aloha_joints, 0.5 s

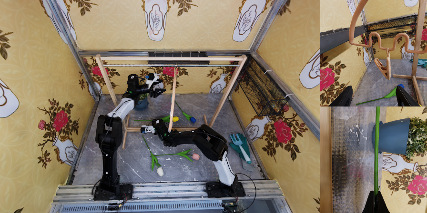R joints 52 123 71 25 29 -71, 411 82 89, 87 30 -40, 40 6 91, 4. L joints -14 121 101 19 60 11, 511 29 324, 27 -96 -2, -95 -26 -18, 66. Camera -129 62 894, 64 -2 -77, -2 -100 1
[-0.243, 2.103, 1.754, 0.328, 1.053, 0.195, 0.72, 0.906, 2.155, 1.239, 0.435, 0.500, -1.237, 0.04]

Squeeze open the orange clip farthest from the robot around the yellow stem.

[-0.243, 2.103, 1.754, 0.328, 1.053, 0.195, 0.72, 0.736, 2.245, 1.309, 0.655, 0.294, -1.296, 0.00]
